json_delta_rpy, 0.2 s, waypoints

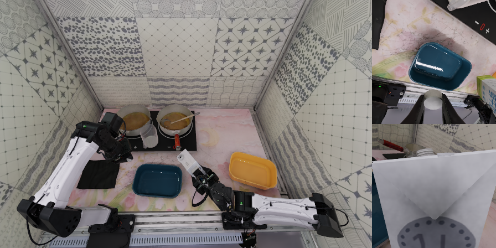R 174 -83 184, 82 52 -24, 57 -75 33, 50. L 212 216 242, 11 -23 -97, 41 -88 25, 24. Camera -127 -21 890, 63 -2 -78, -2 -100 1

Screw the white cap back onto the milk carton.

{"right": {"position": {"x": 2.0, "y": 0.1, "z": 14.4}, "rotation": {"roll": 3.6, "pitch": -0.3, "yaw": -1.0}, "grip": 0.07}, "left": {"position": {"x": 0.9, "y": -80.8, "z": 29.8}, "rotation": {"roll": -5.1, "pitch": -4.1, "yaw": -12.9}, "grip": 0.14}}
